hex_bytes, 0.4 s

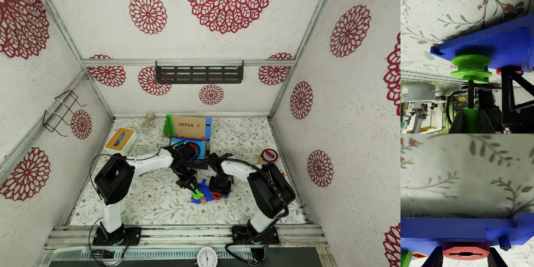R 82 849 309, -11 97 -22, 96 5 -27, 42. L -25 793 307, 53 71 -46, 71 -7 70, 14. Camera 879, 0 77 64, 100 0 0

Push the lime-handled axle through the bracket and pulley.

8008008007FC8007F1FFF8657F5854800800800FFF
